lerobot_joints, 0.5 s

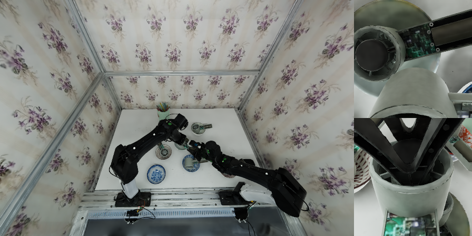R joints 41 71 30 15 -6 -18, 260 -38 155, 60 67 -44, 80 -54 25, 36. L joints -42 101 91 -60 3 -7, 297 27 178, 23 -27 -94, -58 -81 9, 31. Camera -122 58 896, 65 -2 -76, -2 -100 1
{"right_j1.pos": 41.3, "right_j2.pos": 71.4, "right_j3.pos": 29.7, "right_j4.pos": 14.8, "right_j5.pos": -5.5, "right_j6.pos": -18.5, "right_grip.pos": 40, "left_j1.pos": -41.9, "left_j2.pos": 101.2, "left_j3.pos": 91.2, "left_j4.pos": -59.6, "left_j5.pos": 3.1, "left_j6.pos": -7.5, "left_grip.pos": 34}

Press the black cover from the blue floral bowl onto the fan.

{"right_j1.pos": 41.5, "right_j2.pos": 71.1, "right_j3.pos": 30.0, "right_j4.pos": 16.8, "right_j5.pos": -6.7, "right_j6.pos": -18.4, "right_grip.pos": 0, "left_j1.pos": -41.5, "left_j2.pos": 101.2, "left_j3.pos": 95.1, "left_j4.pos": -64.9, "left_j5.pos": 3.0, "left_j6.pos": -8.0, "left_grip.pos": 0}
